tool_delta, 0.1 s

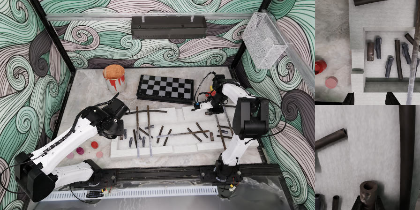R 304 847 511, -8 100 0, -8 -1 100, 14. L -191 762 356, -2 96 28, 100 0 8, 36. Camera 918, 1 83 55, 100 -1 0

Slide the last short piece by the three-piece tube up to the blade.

R498499499499500499486 L500500500500500500499
